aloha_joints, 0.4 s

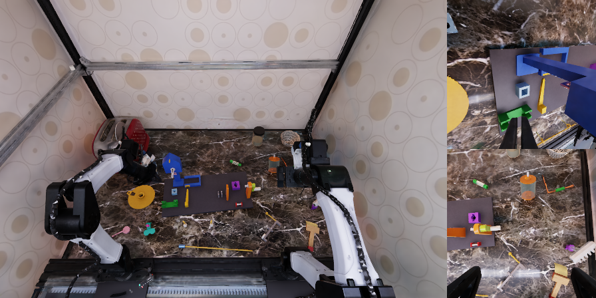R joints 0 62 74 -70 1 0, 250 -309 268, 52 0 -85, 0 -100 0, 95. L joints -1 97 68 -52 28 -8, 330 229 113, 14 -48 -87, 8 -87 49, 6. Camera -127 -56 885, 64 -1 -77, -1 -100 0
[-0.010, 1.694, 1.183, -0.907, 0.485, -0.142, 0.06, -0.002, 1.080, 1.289, -1.223, 0.023, 0.003, 0.99]

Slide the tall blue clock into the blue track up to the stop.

[0.023, 1.889, 1.202, -0.783, 0.635, -0.077, 0.06, -0.002, 1.080, 1.289, -1.223, 0.023, 0.003, 0.99]
